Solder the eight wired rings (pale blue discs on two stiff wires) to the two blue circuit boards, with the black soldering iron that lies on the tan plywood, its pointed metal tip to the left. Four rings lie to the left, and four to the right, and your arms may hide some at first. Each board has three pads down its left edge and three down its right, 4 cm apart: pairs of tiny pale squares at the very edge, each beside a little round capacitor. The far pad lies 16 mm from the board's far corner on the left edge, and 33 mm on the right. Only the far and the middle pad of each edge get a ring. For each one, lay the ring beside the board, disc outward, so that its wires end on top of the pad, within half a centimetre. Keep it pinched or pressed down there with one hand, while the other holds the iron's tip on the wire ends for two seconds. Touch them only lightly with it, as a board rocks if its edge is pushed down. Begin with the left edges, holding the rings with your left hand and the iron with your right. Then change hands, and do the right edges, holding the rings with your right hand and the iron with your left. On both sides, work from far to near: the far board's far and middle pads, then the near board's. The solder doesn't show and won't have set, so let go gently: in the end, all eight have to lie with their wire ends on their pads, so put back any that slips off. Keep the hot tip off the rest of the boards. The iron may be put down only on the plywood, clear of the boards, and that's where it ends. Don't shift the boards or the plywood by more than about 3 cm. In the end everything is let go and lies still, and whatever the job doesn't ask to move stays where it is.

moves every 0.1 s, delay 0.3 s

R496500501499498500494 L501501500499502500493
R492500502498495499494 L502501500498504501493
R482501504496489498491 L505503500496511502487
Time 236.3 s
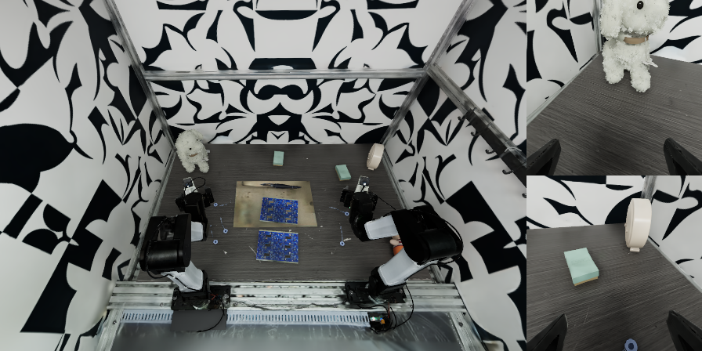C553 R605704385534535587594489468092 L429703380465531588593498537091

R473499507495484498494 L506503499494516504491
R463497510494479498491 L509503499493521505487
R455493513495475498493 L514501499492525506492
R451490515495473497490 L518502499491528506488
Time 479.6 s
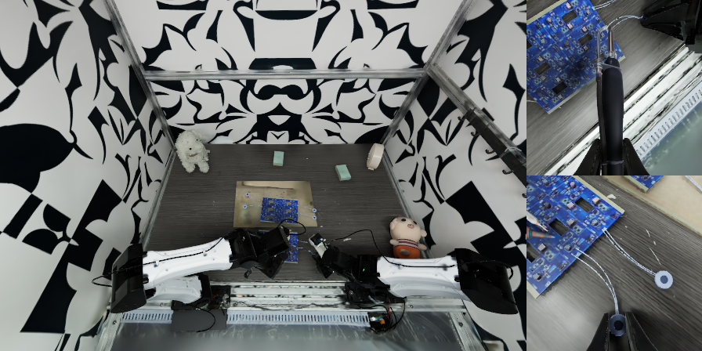C553 R553725317461579548578500563016 L514697300538592509574476438017

L500521499
L499519499
L500517499
L500515500
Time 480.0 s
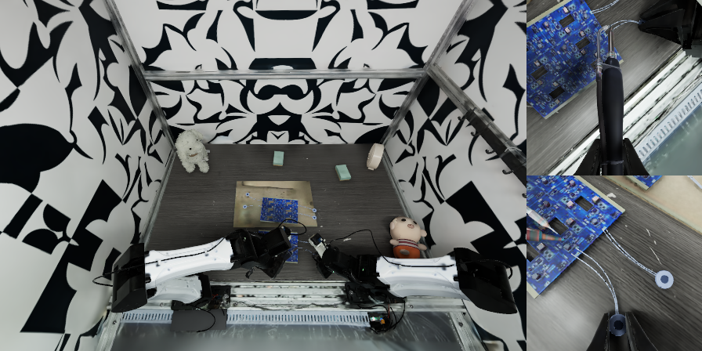C553 R552725317461579547578500563016 L515698301539592509574475437017

L500514499
L499514499
L499513499
L498513499
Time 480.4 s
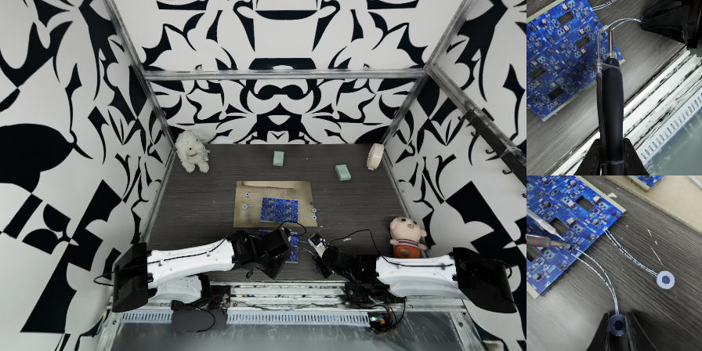C553 R552725317461579547577500563016 L515700301539592510574475437017

L498513499
L498511499
L500506499
L501501500
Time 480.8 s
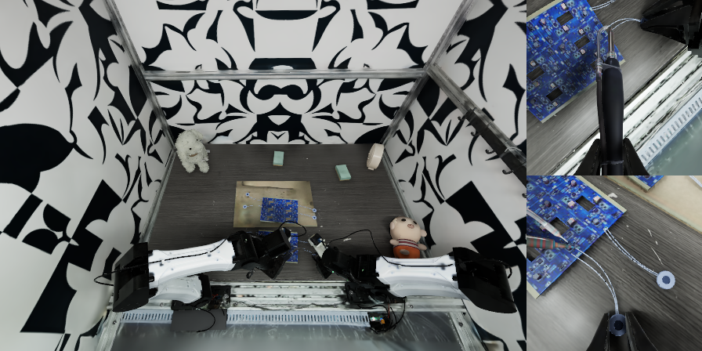C553 R552725317461579547577500563016 L515701301539592509574475437017

hold
hold
hold
hold
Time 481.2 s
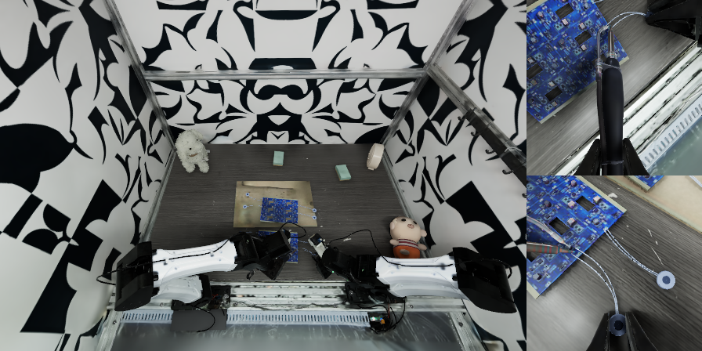C553 R552725317461579547577500563016 L515703301538592509574476438017

R501500500
R502500501
R503500501
R503500501
R503500501
R502500501
R502500500
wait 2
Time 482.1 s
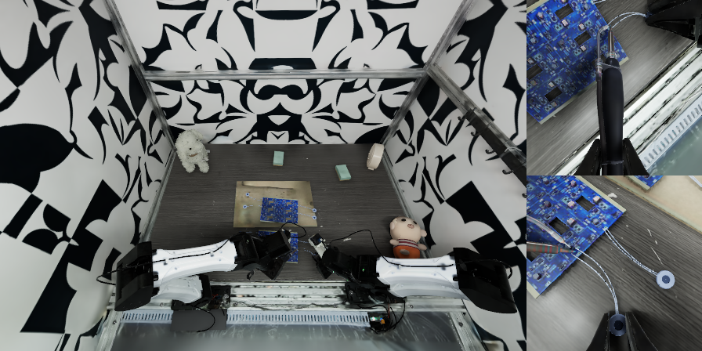C553 R552725317461579547577500563016 L515703301538592509574476438017

R502501500
R502502499
hold
hold
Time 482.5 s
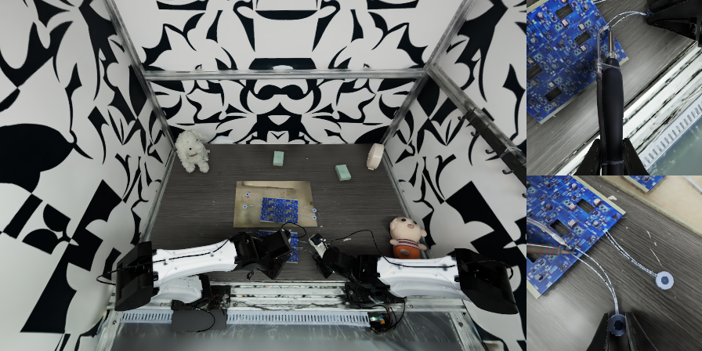C553 R552724317460578548577501563016 L515703301538592509574476438017

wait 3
L499501500
L499502500
L500505500
L500506500
L502505500
L504503501
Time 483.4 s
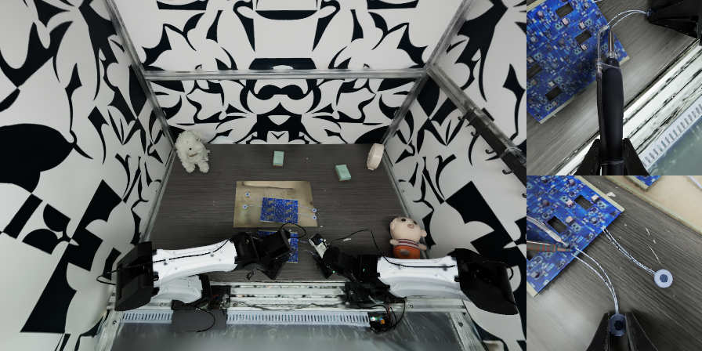C553 R553725317461579547577500563016 L514703301537592509574476438017

L505502501
L505502502
L504501502
L504501502
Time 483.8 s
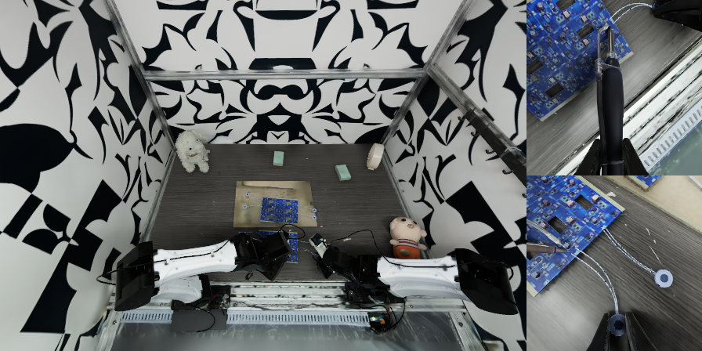C553 R553725317461579547577500563016 L513705300536593508575477438017

L504501501
L504501501
L503500501
L503500501
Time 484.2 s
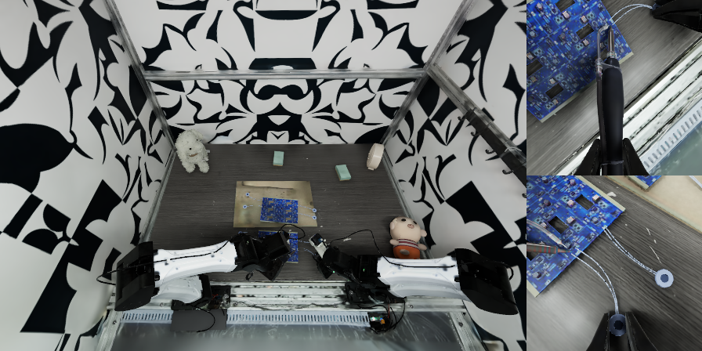C553 R553725317461579547577500564016 L514705300536593509575476438017

L503500501
L503500501
L502499500
L502498500
L502498500
L501498500
L501498500
L501498501
L501498501
L501498501
L501498500
L501498500
L501498500
L501498501
L501498501
L501498500
L501498500
L501498500
L501498501
L501498500
L501498500
L501498500
L501498501
L501498501
L501498501
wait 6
L501498500
L502497500
L502497499
L502496500
L502496500
L502496500
L502497500
L502497500
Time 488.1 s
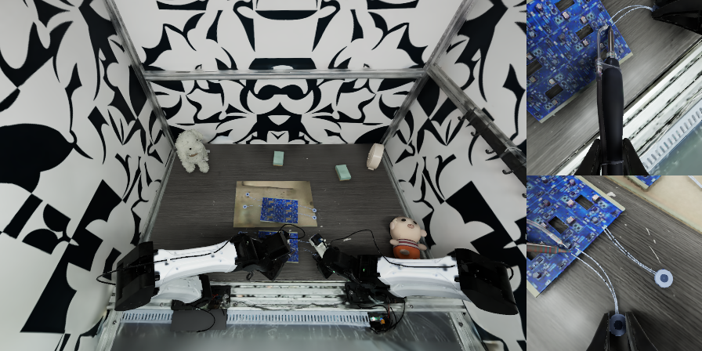C553 R553725317461579547577500563016 L514705300537593509575476438017

L501498500
L501498499
hold
L495504498
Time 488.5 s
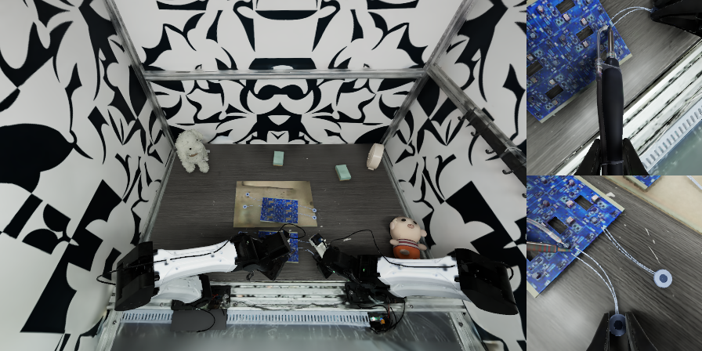C553 R553725317461579548577500563016 L514704300537592509575476438017

L493506498499500503490
L493506498499500503490
L493506498499500503490
L493506498499500503490
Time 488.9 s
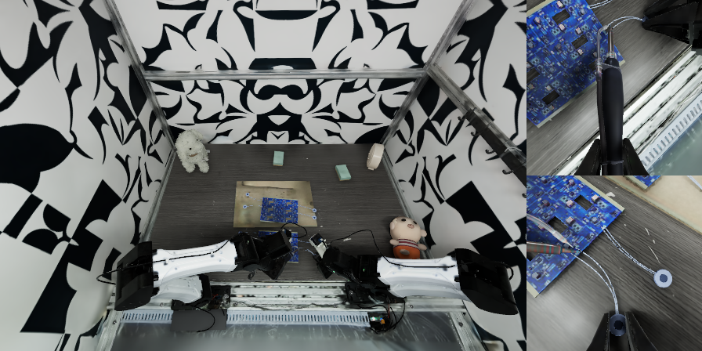C553 R553725317461579548577500563016 L516703301540591510574475438017

L494506498
L494505498
L495504499
L497503499
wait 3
